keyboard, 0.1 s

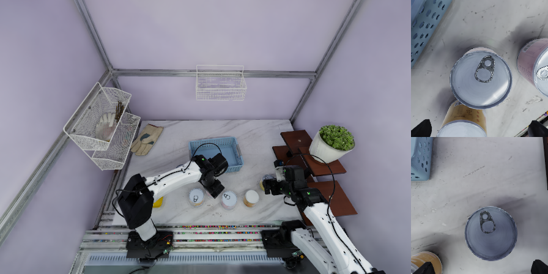R 338 767 347, -8 80 59, 99 0 14, 86. L 30 777 333, 13 98 13, 69 0 -72, 87. Camera 892, 1 77 63, 100 -1 0

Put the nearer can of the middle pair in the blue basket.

L> d1
